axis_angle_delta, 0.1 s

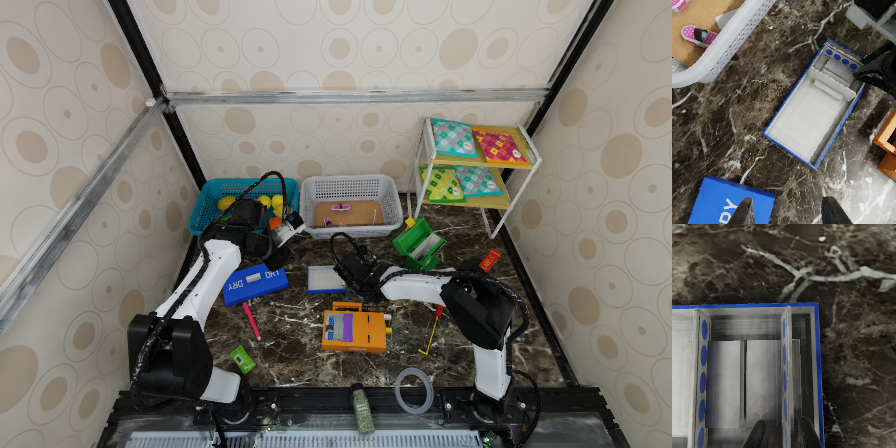R 336 -17 27, 55 2 -84, 4 -100 1, 19. L 341 185 190, 37 -51 -78, -81 -59 1, 37. Camera -122 65 875, 64 0 -77, 0 -100 0

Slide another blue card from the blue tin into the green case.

right position: -0.4 -0.2 -0.2; rotation: 0.33 0.84 0.44 1.3; gripper: 0.0
left rotation: -0.12 -0.99 -0.01 0.1; gripper: 3.7
